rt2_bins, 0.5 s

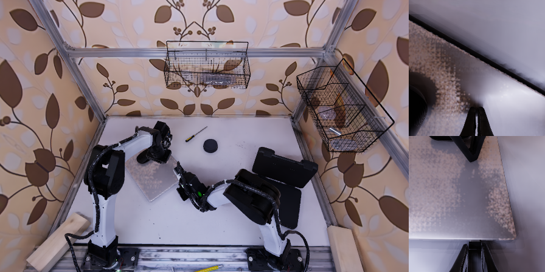R 308 62 15, 61 50 -61, 64 -77 2, 13. L 418 165 30, 13 -2 -99, -35 -94 -3, 0. Camera -127 -54 893, 63 1 -77, 0 -100 -1

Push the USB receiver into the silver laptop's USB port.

0 124 125 121 123 134 129 178 128 128 128 128 128 128 255
